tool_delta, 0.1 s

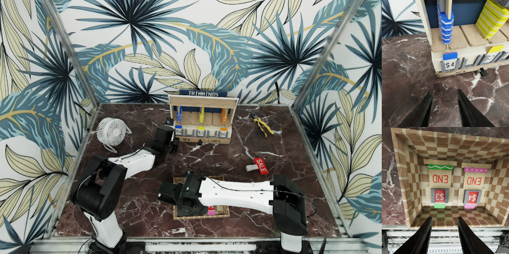R 24 801 251, 5 98 19, 99 -7 9, 43. L -70 789 550, 20 63 75, 97 -2 -24, 41. Camera 879, 2 78 62, 100 -2 0

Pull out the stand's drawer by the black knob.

R527527477506507496501 L500500500500500500501
